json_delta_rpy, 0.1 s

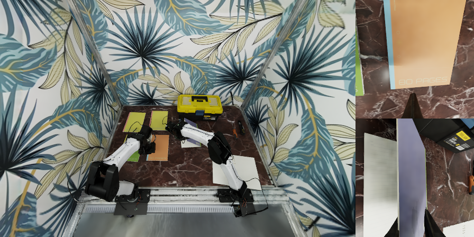R 378 -44 82, 49 -43 -76, 3 -86 51, 29. L 245 217 78, 17 -16 -97, 1 -99 17, 0. Camera -137 46 906, 63 -1 -78, 0 -100 1

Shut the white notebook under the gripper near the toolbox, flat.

{"right": {"position": {"x": 0.0, "y": 6.9, "z": -11.2}, "grip": 0.42}, "left": {"position": {"x": -0.4, "y": -0.7, "z": -0.2}}}
